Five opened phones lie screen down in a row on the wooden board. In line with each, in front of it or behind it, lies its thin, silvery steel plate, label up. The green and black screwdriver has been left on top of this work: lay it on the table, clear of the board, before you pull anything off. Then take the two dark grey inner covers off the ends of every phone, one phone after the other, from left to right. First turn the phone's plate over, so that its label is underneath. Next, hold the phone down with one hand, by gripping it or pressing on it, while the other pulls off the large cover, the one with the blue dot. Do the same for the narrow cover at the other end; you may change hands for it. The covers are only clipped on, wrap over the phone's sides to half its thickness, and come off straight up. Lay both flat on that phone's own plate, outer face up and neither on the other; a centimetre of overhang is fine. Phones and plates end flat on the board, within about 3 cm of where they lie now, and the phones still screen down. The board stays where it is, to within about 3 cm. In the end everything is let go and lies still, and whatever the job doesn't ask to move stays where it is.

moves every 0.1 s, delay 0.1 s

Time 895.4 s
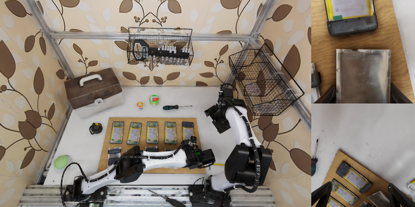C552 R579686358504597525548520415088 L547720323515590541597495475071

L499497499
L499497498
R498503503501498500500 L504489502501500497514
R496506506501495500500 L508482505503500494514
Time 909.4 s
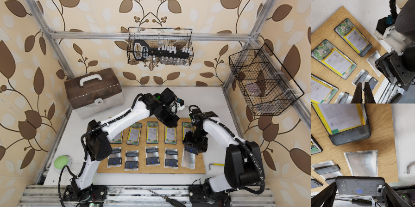C552 R548707326491599486594504465072 L527680351554584500558462428002

R494534483510492494490 L502489499498499496500
R497536491504496496490 L502489500500499497500
R500527499501500497490 L501490500500499497500
R501519500500501497490 L501490500500500497500
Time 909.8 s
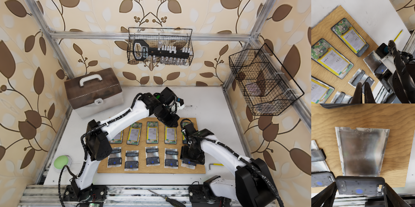C552 R546715316497600494597502477072 L527679350556583498558459430002

R502513500 L501490500
R502511499499501497490 L501490501
R502510498498501497490 L501491501
R502510498498501497490 L500491502
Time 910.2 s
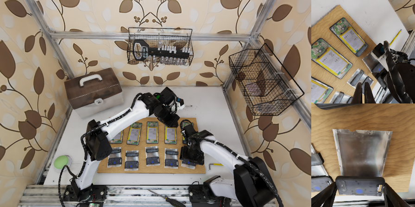C552 R545716316497600495597502477072 L527679350556582497558458430002

R502510498498500497490 L500493501
R502509498499500497490 L500494501
R502508498 L500495500
R502505499 L500497500
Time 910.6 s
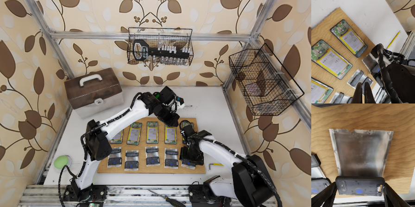C552 R546718316498600494597500477072 L528678350557582497557458430002

R501502500
hold
hold
hold
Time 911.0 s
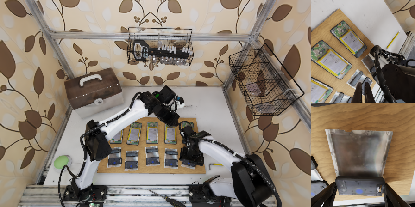C552 R546719316499600494597499476072 L527677350558582498557458430002

hold
R500500499499500500514 L508505500494499497500
R500500500499500500510 L516510500488498494500
R500500500500500500509 L526525504479495492500
R500499500 L535544508471493492500
